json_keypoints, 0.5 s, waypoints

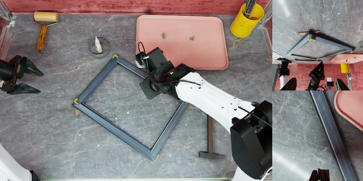R 366 -47 75, 35 21 -92, 56 -83 2, 2. L 340 322 151, -1 -66 -75, 100 0 -1, 54. Camera 15 13 836, 40 -1 -92, 0 -100 1
{"right": {"points": [324.9, -72.2, 184.4, 360.3, -38.2, 74.3, 372.7, -56.6, 74.8]}, "left": {"points": [341.1, 400.8, 241.4, 376.9, 321.3, 151.0, 303.2, 321.7, 151.5]}}

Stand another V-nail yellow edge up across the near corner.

{"right": {"points": [194.0, -21.5, 206.3, 171.6, -39.3, 89.3, 187.3, -51.7, 89.9]}, "left": {"points": [341.1, 400.7, 241.3, 376.5, 321.3, 150.9, 303.3, 321.6, 151.6]}}
